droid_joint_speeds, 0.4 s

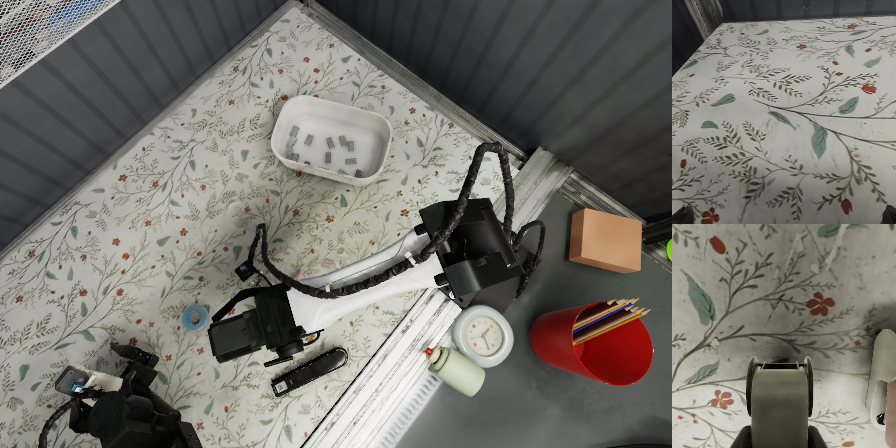R joints 59 117 88 -55 8 66, 227 35 47, 16 1 -99, -13 -99 -3, 21. L joints -5 100 26 49 -21 0, 406 327 62, 88 27 -39, 23 -96 -16, 96. Camera 139 -8 760, 18 -21 -96, -76 -65 0

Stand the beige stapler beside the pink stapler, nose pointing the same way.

[0.00, -0.02, -0.02, 0.01, 0.00, 0.00, 0.83, 0.00, 0.00, 0.00, 0.00, 0.00, 0.00, 0.00]
